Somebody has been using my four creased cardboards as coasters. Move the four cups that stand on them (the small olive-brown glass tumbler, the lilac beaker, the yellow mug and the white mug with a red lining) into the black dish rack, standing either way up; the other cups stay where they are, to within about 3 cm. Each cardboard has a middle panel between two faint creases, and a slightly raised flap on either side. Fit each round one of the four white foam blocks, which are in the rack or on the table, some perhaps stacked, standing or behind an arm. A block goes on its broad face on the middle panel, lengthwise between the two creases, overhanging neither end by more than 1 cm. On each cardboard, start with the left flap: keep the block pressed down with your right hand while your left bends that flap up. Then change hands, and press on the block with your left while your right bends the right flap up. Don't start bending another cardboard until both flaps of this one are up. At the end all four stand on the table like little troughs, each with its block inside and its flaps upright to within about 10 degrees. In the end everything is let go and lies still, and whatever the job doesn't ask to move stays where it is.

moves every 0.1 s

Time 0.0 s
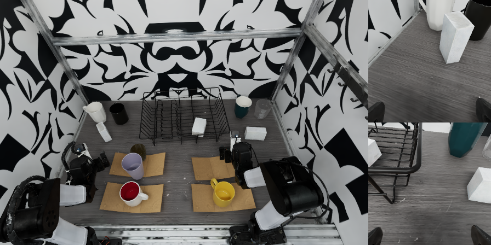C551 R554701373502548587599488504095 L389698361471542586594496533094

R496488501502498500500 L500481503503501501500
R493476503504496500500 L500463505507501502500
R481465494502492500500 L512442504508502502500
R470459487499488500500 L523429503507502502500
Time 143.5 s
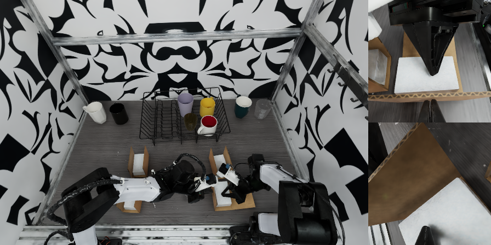C551 R535707316431573496543545579000 L524699318582558504504500400000

R507507499500500495500 L506495502
R506506500500500495500 L506495502
R506506500500500496500 L505495502
R505505500500501496500 L503498501
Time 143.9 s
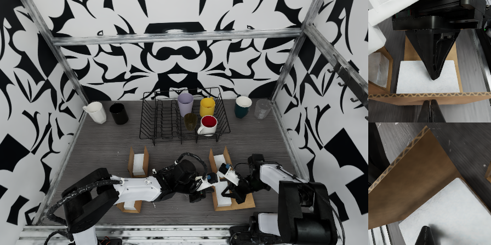C551 R535707316431573496543545579000 L525698318581558505506500400000

R503501502501501498500 L498500501
R501498503501501500500 L494500500
R500491503501501501500 L490501500
R498484504502501503500 L487500499
R498477504501501503500 L488500497
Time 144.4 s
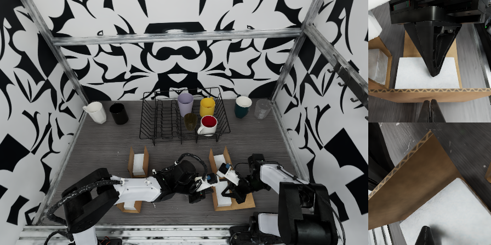C551 R535706316431573496543545579000 L524700318580559505507499400000

R498472504501501502500 L490497499
R498477503 L493492501
R498484501 L494491501502501497500
R498491498499501503500 L494491500502501497500
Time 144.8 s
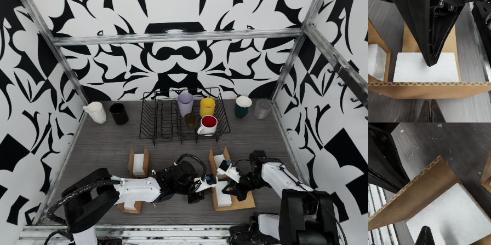C551 R535701317431573497543544579000 L523701317580560505507499400000

R498492500499501503500 L495492500502501497500
R498493502 L497491501502501497500
R498493502 L500492501502501497500
R498493503 L501496500
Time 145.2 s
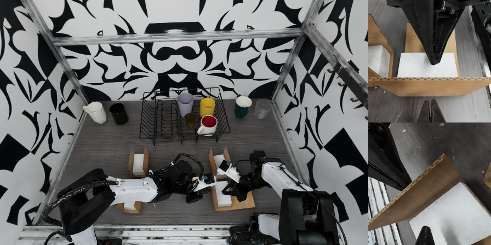C551 R535701316431572496542545578000 L522698318581558506507500400000

R498494503
R499496502
R500498501
L500502499
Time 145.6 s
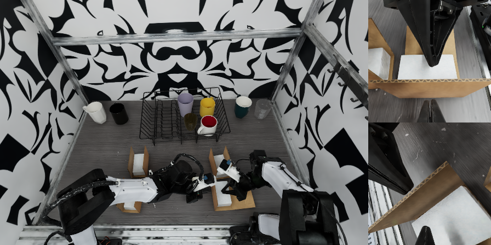C551 R535699317429571496541546579000 L522698318582557505506500400000

L500502499
L499502499
hold
R501495502498503501500 L496492502498496499500
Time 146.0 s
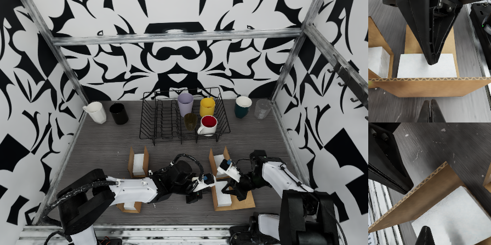C551 R535699317429571496542546579000 L522698317582558505506500400000

R502491503495506502500 L492481505497492498500
R517486508488511502500 L494471506491480501500
R532485511482515502500 L497465507486470505500
R552491513473519503500 L510462505479460510500
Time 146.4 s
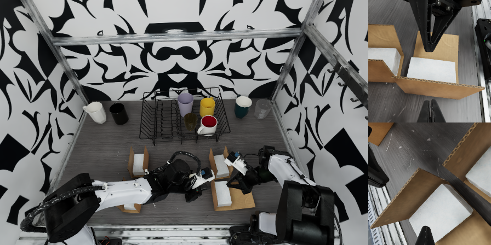C551 R542694323427569502552553567000 L521689318580558514522493403000

R562498508467520504500 L521460502475455512500
R567515500464521504500 L523468502474453514500
R566528494465521504500 L515486502473452517500
R550538489467518503500 L506518501471452521500
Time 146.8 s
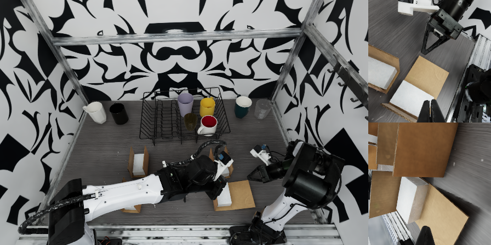C551 R565699330424565504562572530000 L535669317572564528555474421000

R537542489469516503500 L499538499471452523500
R518535489476510501500 L495553495471451524500
R508530491483505499500 L495557493472450524500
R502519492489502498500 L491559494475452523500
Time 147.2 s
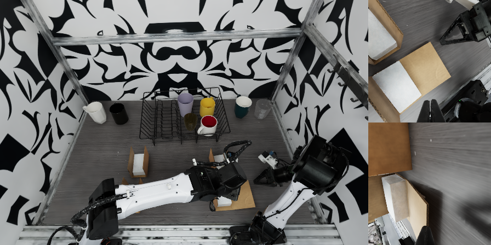C551 R572708329422563501563577508000 L542680315548582531585466459000

R500513492492500499500 L485558495477454523500
R499509491493499499500 L477554498482462521500
R498508490493499500500 L476549501487470518500
R498508490493498500500 L475545502492480515500
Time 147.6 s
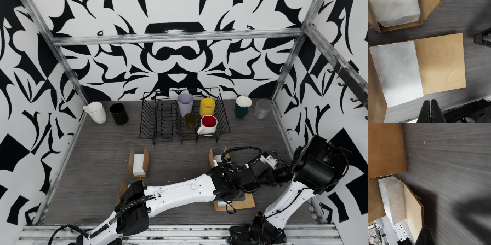C551 R572709330423564501564577507000 L542693314527593526596474494000

R498508490493498500500 L480540503496488511500
R497506491494498500500 L485529504499493508500
R498504493496499500500 L487522505500495507500
R498502495 L490515505501496506500
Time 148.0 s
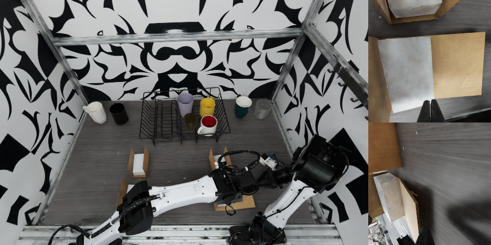C551 R572710328423564497564577504000 L540699314522594525597477500000

R498501497 L491513504501496506500
L490514504501496506500
L490514504501497506500
L490513504501497506500
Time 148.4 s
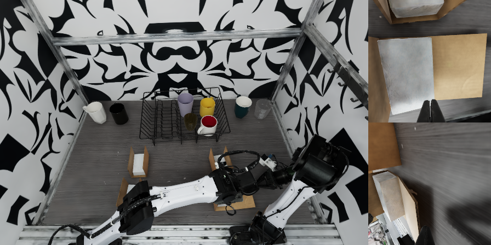C551 R572711327423564497564577503000 L540700314521594525597478502000

L491510503501498506500
L492506502500499504500
L496501501
L500496501
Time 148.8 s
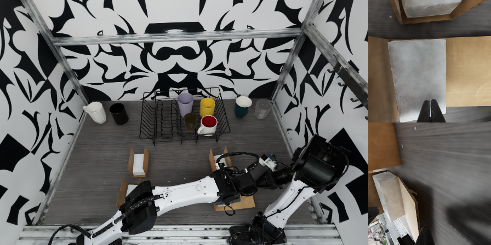C551 R572711327423564497564577503000 L537703315516595525598482503000

L501496500
L501496500
L502496500
L502496500
L502496500
L502496500
L502496500
L501496500
R500507501 L500504501
R501515502501499499500 L500511502
R500517502 L496518500499500502500
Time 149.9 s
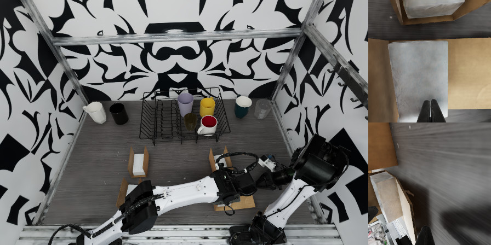C551 R572713327423563496563577503000 L537705315516595525598483504000

R501515502 L492521497498500504500
R495509502 L491523494497501506500
R490505502 L487529492496501508500
R483502502 L488528493496501507500
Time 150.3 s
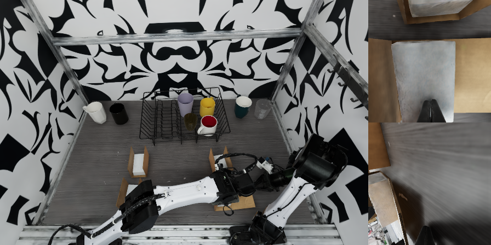C551 R569716326422562495562578502000 L536706315515596525599484504000

R482501503 L488528492496501508500
R483489505502501501500 L489527492496501507500
R484476506503501505500 L489527492496501507500
R483466507503502509500 L489528492496501507500
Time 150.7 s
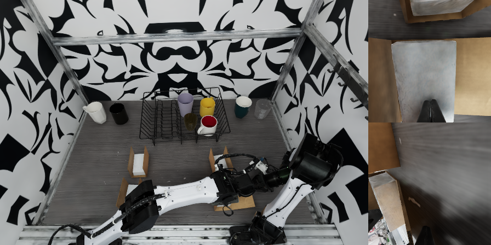C551 R563714325420560495560580503000 L536707315514596525599484504000

R478459504501502513500 L488529492495501508500
R472459502501501515500 L487530491495501508500
R468461502501501516500 L487530491495501509500
R466466501501501516500 L487531491495501509500
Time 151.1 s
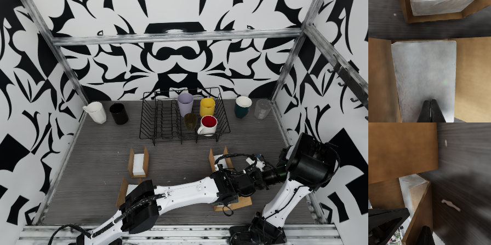C551 R556705326413550494550587502000 L536707315514596525599484504000

R464471500501501516500 L487532491495501509500
R468477501501502514500 L487531491495501508500
R472481502502502513500 L488529491495501508500
R483485503502502509500 L488529492495501508500
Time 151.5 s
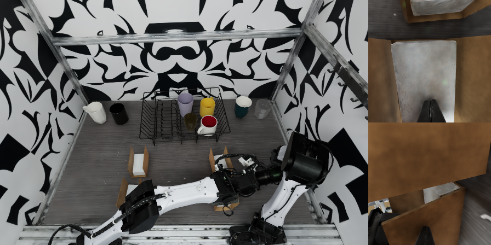C551 R547701325408538494538592501000 L536707315514596525599484504000

R490488503502502506500 L489528492496501507500
R496490503501502503500 L489526492496501507500
R497492501 L490526493496501507500
R497492501 L490525493496501507500
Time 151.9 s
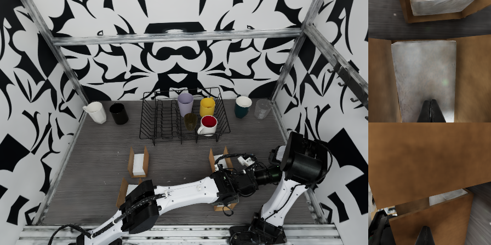C551 R545700326407536496536593502000 L536707315514596525599484504000

R497493500 L491524493496501506500
R498493500 L491523493496501506500
R499495500 L492522494496501506500
R503496500 L496514496498501503500
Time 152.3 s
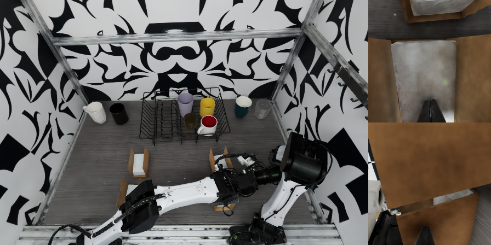C551 R545699326406535496535594501000 L536707315514596525599484504000

R506499500 L500505498499500500500
R510500501 L503495499500500498500
R513501501 L505486499501500497500
R512502501 L504479498
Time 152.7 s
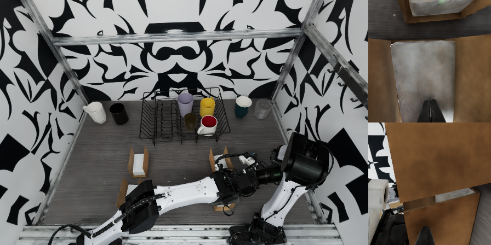C551 R546697326406534498534594502000 L536706315515596525599484504000

R509504499 L504474497
R505505497499497499500 L501478497
R505506498498498499500 L500485496
R505506498 L498491496
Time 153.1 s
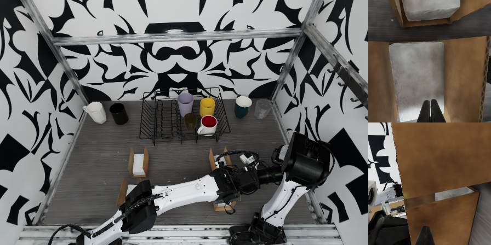C551 R547697326406534497534594503000 L537702316516595525598483504000

R505506499 L499492496
R504505499 L500491496
R503504499 L501491497
R502502499 L501491498
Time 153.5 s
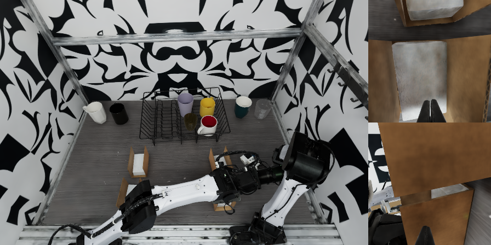C551 R548698326406534496534594502000 L537702315515596525599483504000

L501492499
L501494499
L501497499
hold
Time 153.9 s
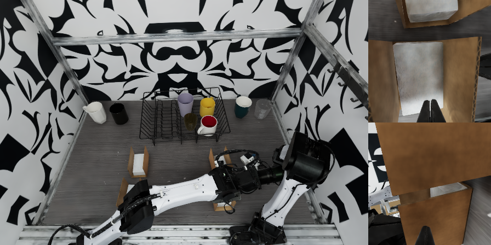C551 R548698326406535495535594502000 L537700316517595526598482504000

hold
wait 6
R508495503503502497500 L502485499501500499500
R516490506505503493500 L503469498501500498500
R525484518512505483500 L496460500
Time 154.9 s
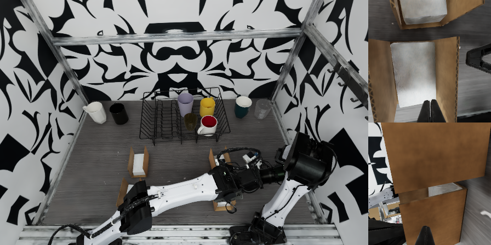C551 R551697327408538499538592504000 L539693315520594527598478504000

R528478528518506474500 L485464501
R528473541523508466500 L462468505501500504500
R528473551525510462500 L448464509501500504500
R528472555526512460500 L431466516502500504500
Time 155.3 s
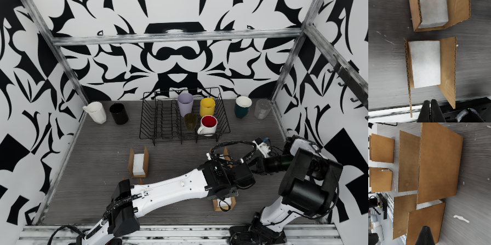C551 R559688338425564518566571522000 L529681315519594528598479504000

R528469557526513459500 L424470523502500503500
R530465555528515459500 L420483525502501502500
R532460554530517458500 L424493524503502501500
R531461549529517462540 L427502521502504501500
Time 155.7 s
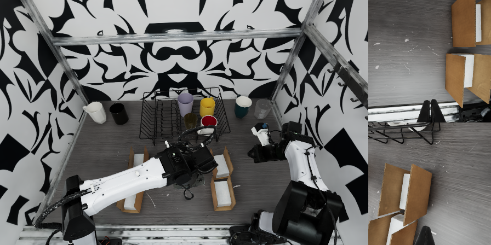C551 R564679350457580541589533530007 L500672321515594530598482507000

R530461545527516466540 L431505520502505500500
R525477533519514474540 L431507520501505500500
R519491522513512481537 L429509519501505500500
R514495515510509488530 L429509519501506500500
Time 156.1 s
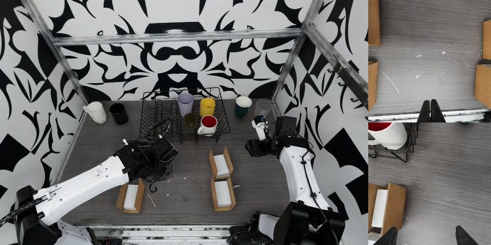C551 R569676356480583553597507525069 L473672327514594533598483508000

R510493512509506492512 L429510518501507500500
R507487514510504495500 L431509518501508500500
R504485515511503496500 L431509517501509500500
R503485515511502497500 L431508518503510502500
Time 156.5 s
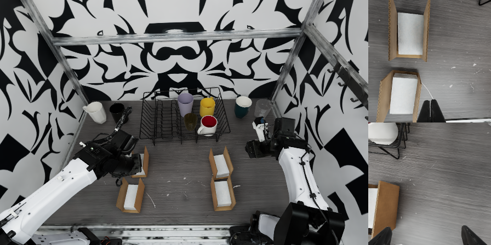C551 R571677355485584553597503522075 L446672333512593535598483511000

R502485514510502498500 L430507518506511504500
R502487513509502498500 L431505519511513506500
R501491511507501499500 L431503521515514507500
R501494508505501499500 L431500525518515509500
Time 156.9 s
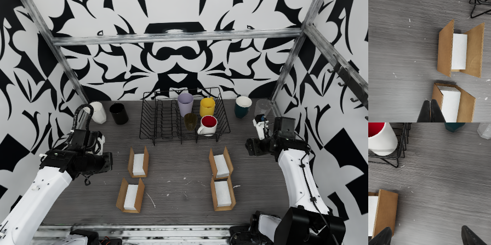C551 R571674358487580558598501521075 L419672337505590544599489510000

R501497505503500499500 L431497529520515510500
R501498503 L440497530519516509540
L449496529519516509540
L469503522514515506540
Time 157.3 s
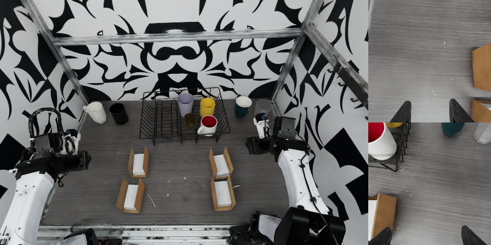C551 R571674359488579560598500520075 L396670342498582557600498506042

L483512515508514503538
L496514511504512501530
L501511509503509499512
L504507509503507499500
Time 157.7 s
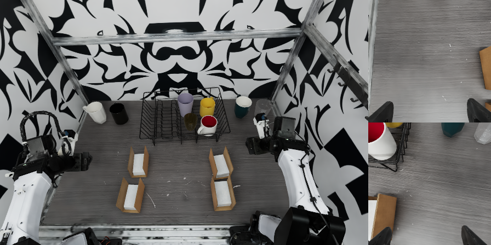C551 R571674359488579560598500520075 L393672344500580559600502498076

L503506508503505498500
L503507507502504498500
L503507506502504498500
L502506505501503498500
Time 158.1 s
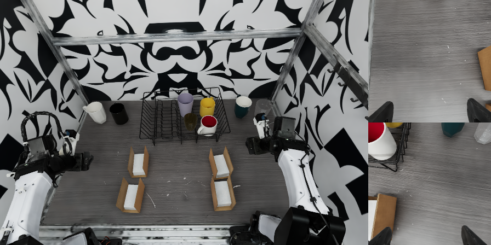C551 R571674359488579560598500520075 L393673345502580560600501496076

L501503503
L500501502
hold
hold
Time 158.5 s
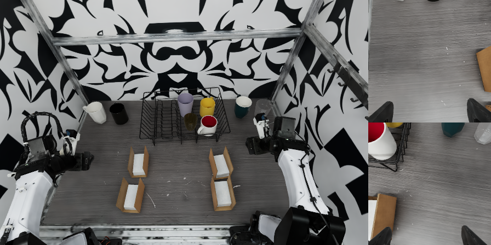C551 R571674359488579560598499521075 L393674346504579561600500494076

hold
hold
hold
hold
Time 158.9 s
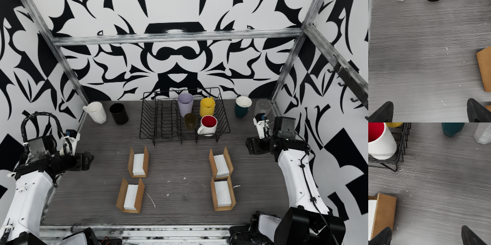C551 R571674359488579560598499521075 L393674346504579561600500494076

hold
hold
hold
hold
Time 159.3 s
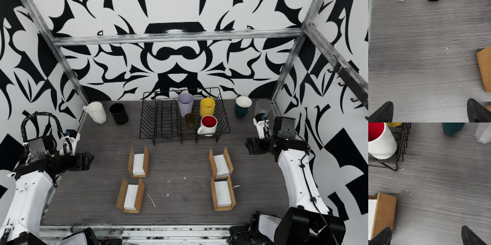C551 R571674359488579560598500521075 L393674346504579561600500494076

hold
hold
hold
hold
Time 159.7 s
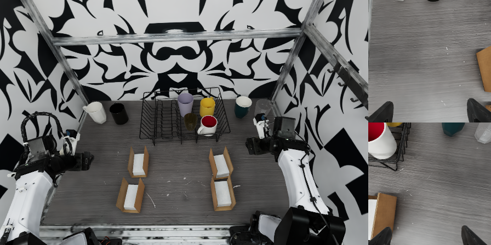C551 R571674359488579560598500521075 L393674346504579561600500494076

done
